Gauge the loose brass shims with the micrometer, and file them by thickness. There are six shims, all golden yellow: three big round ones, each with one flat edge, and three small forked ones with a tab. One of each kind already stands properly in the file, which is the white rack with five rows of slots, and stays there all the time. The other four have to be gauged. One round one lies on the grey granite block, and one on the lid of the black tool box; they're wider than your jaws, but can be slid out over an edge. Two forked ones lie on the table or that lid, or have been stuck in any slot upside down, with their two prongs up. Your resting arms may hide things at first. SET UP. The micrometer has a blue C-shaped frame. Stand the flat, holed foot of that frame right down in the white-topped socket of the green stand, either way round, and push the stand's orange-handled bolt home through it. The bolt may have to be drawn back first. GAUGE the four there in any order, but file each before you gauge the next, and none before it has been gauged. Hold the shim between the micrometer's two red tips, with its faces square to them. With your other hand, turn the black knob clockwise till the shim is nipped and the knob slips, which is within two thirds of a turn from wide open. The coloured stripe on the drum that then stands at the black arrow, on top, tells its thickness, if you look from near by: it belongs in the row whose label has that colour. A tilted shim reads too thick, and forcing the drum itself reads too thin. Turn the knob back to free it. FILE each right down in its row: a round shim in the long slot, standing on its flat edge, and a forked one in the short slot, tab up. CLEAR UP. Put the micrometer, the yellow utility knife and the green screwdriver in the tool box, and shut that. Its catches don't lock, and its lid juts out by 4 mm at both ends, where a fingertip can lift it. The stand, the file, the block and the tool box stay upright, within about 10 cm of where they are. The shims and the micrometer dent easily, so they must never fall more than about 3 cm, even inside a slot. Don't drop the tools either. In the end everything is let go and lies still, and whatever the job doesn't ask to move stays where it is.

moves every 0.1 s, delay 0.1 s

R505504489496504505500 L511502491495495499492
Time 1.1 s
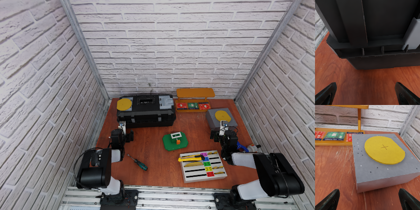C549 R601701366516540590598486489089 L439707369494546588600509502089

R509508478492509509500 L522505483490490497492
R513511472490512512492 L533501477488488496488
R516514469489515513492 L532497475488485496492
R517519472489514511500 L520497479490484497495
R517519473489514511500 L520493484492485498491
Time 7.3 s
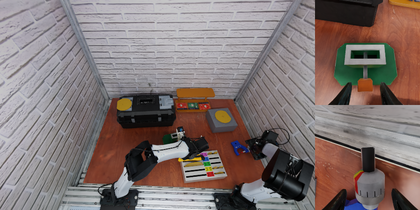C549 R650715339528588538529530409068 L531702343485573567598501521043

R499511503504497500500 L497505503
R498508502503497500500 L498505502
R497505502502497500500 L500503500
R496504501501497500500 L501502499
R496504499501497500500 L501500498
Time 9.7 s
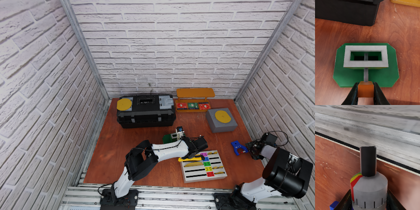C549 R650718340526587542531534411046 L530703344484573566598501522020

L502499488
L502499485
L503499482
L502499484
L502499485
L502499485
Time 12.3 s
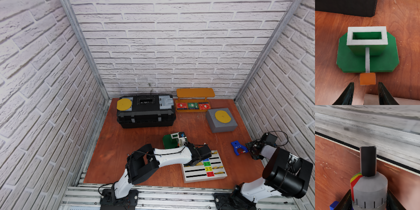C549 R650718340526587542531534411046 L532703335484574566598503521036

L502498501
hold
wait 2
R497486500 L502491492500500500500
R494472500 L503481483500500499500
R490463502499498498490 L501479482496497494500
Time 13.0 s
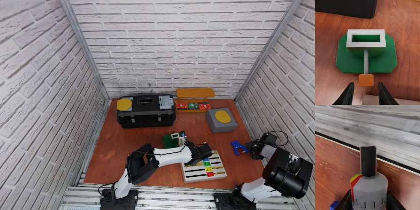C549 R649718338525588541531532411046 L533701335484574566597502522036

R491455507501496494490 L497481482492495489500
R489453516503490487490 L492482485489493485500
R487457517504486483490 L490481486487492481500
R483460519504483480490 L486484489485490480506
R482461520504482479490 L482490492484489480506
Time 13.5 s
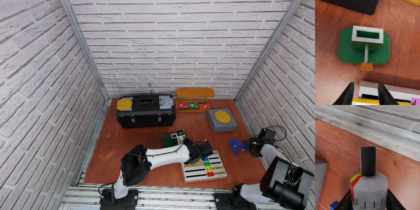C549 R643707340528586543543529415046 L532694331492581558595489529037

R479465519504481478490 L481495493483489481505
R479467518505482478490 L481497493483489480500
R479468518505482478490 L483497494483489479500
R480465521507482477490 L484497495483489479500
R480462523509482476490 L485497495483489478500
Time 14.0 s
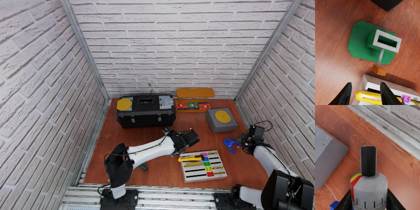C549 R629699346532579552573514433046 L522690332504591540583475550043

R480461524510482476490 L486498495483489478500
R479461523510483477490 L486498494484490478506
R479460524511483477490 L487497495484490478506
R478459524511483477490 L487496495484490477505
R476458523512483477490 L487496495484490477500
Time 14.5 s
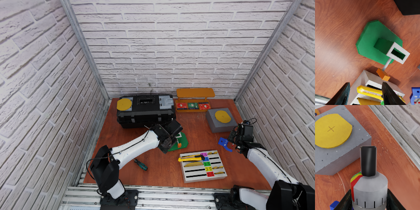C549 R617693351533571563590496457046 L512689334519595525565469569049

R475458523512483478490 L488496495485490477500
R473458522513483478490 L489495495485491477500
R471458521513484479490 L489495495485491477505
R469458520513484479490 L489494496486491476505
R466459518514483480490 L489494495486491476500
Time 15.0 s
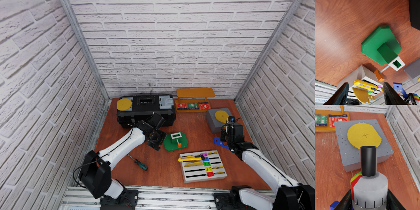C549 R603688356529562573595475484046 L502688337537592514543470585054

R465459517514483480490 L489493495486491476500
R463460515514483481490 L490492495487491475500
R462461513514484481490 L490492496487490475500
R461462511514484482490 L489491495487490475500
R460463509514484483490 L490490496487490475500
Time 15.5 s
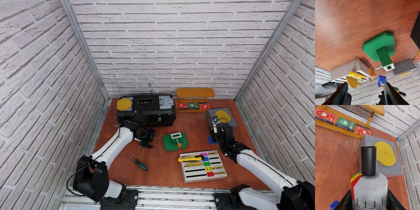C549 R587682358519553583587453510046 L492688338556582508519477596054

R459465508513483484490 L489490496488490475500
R458466507513483484490 L489490495488490475500
R458466507513483484490 L489490495488490474500
R457464506513483485490 L489489496488490474500
R456462506514483486490 L489490496488490474500
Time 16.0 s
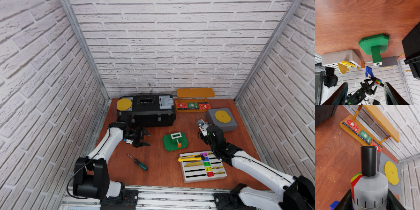C549 R570681356506548588568434532046 L483686341573568511496489599054

R455459507514483487490 L489492496487490474500
R453456508515482488490 L488495495485490474500
R452453508516482489490 L488495495485489474500
R451453507516482490490 L486498496486488476500
R449455506515481490490 L485500497487488478500
